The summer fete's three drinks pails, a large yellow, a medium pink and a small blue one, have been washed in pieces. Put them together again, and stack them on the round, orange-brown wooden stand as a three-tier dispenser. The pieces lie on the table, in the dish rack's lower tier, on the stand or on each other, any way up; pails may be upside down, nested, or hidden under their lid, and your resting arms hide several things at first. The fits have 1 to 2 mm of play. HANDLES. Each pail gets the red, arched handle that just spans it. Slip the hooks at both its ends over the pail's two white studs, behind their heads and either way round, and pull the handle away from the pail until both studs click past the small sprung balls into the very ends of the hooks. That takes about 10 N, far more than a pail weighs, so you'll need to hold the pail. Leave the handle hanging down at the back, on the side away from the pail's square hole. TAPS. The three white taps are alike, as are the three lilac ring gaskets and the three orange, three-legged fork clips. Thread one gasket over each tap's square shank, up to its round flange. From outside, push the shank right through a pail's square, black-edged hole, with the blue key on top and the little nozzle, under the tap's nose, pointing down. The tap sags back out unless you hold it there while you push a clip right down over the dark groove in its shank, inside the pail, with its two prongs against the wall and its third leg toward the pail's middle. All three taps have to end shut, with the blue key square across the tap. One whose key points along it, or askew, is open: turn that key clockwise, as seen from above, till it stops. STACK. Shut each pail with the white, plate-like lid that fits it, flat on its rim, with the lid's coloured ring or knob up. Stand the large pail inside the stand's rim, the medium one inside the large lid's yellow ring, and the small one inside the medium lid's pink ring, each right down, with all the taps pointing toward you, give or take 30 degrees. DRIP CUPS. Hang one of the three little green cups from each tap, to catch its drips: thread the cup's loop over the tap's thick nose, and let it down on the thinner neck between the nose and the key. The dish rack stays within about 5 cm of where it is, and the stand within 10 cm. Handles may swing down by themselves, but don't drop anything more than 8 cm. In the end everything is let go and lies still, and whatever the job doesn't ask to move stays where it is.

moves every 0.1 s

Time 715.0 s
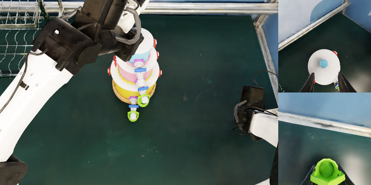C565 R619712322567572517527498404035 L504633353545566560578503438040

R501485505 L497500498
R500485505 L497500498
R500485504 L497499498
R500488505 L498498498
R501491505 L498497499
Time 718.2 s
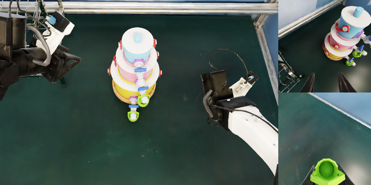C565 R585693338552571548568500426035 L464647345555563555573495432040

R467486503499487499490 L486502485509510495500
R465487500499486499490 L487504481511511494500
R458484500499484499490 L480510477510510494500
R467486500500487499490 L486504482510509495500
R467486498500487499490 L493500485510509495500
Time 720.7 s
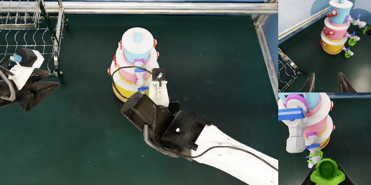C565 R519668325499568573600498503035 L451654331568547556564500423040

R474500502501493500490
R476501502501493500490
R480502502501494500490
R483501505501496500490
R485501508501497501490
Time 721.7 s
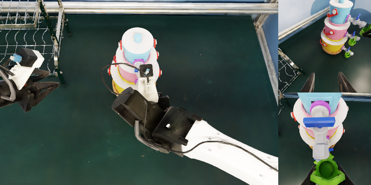C565 R512668328494568573599497511035 L451654331568547556564500423040

R492502506
R492502505
R493502505
R493502505
R494502504
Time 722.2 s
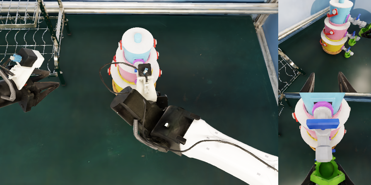C565 R511668328493568573599498511035 L451654331568547556564500423040

R496501503
R498500502
hold
hold
hold
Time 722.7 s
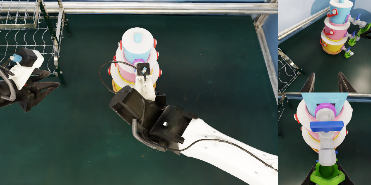C565 R510668329492567574599499512035 L451654331568547556564500423040

hold
R500497502
R500494504502499500490
R500494508
R500496509
R500496511
R498497512
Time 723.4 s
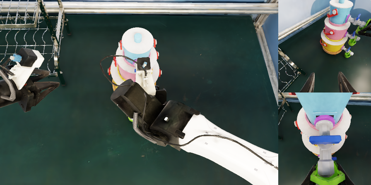C565 R510666333492566575599499512035 L451654331568547556564500423040

R498499511
R498500508
R497501506
R497501507
R497501508
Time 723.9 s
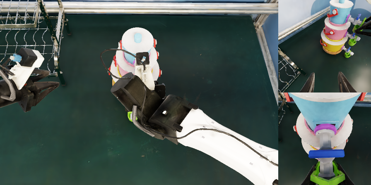C565 R509666336492566575599498512035 L451654331568547556564500423040

R498501507
R498500504
R498499501
hold
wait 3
R500504500499502499490
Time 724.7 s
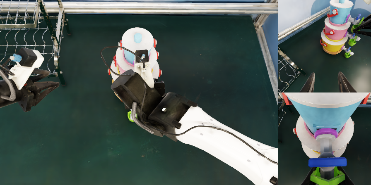C565 R509666337492566575599498512035 L451654331568547556564500423040

R500508501499504498490
R501508500499504498490
R503506499499503498490
R505502498500503499514
R505501498500503499511
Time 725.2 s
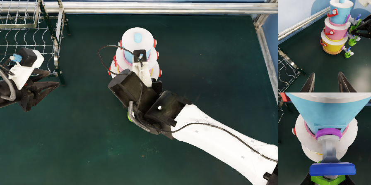C565 R508668338493567574599498511041 L451654331568547556564500423040

R505502498500503498508
R505502498500503498500
R505501498
R504501498
R502495491
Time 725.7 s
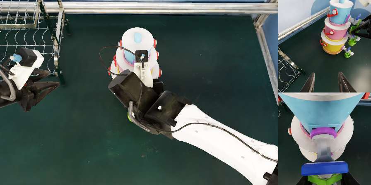C565 R509668338496567574600497508046 L451654331568547556564500423040

R501488484
R500480473
R501473466
R506471459501500502500
R511474456501500503500
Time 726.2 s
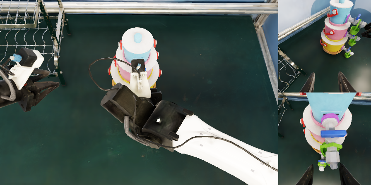C565 R507664329495567574599496510046 L451654331568547556564500423040

R518485462497499501500
R524495470494498498500
R532511481488495495500
R535522485482491493500
R536528491478486494500
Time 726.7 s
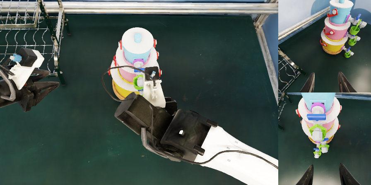C565 R516660320493573568599496514046 L451654331568547556564500423040

R534528494477481496500
R529527495478475500500
R524524495479471503500
R519518497484468508500
R514513498488466512500
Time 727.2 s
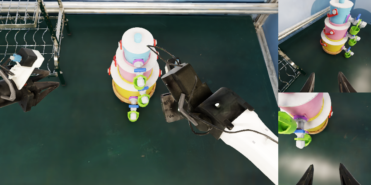C565 R533669324484587546595501531046 L451654331568547556564500423040

R511506498495465515500
R508498501501465518500
R506490501508466520500
R506485502513467521500
R506481501517468520500
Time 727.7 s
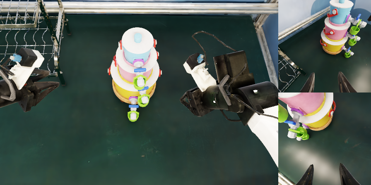C565 R543670328461584537584516552046 L451654331568547556564500423040

R506477501521470520500
R506475499524472518500
R507473498527474517500
R508470496529477516500
R509469495531479515500
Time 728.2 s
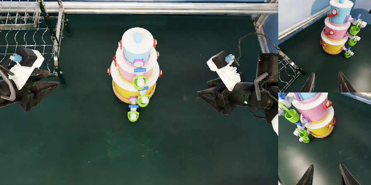C565 R554663332438565544567514573046 L451654331568547556564500423040

R506471493529481512500
R503472492527483510500
R497479492520486508500
R492485491514489507500
R490490491509491506500
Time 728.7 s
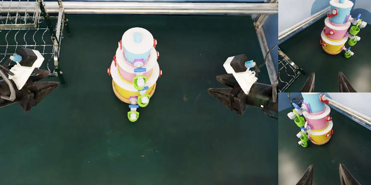C565 R558657332429550549558502582046 L451654331568547556564500423040

R491492491507493506500
R492492492506494505500
R493493492505495505500
R494493494504496504500
R495495496502497504500
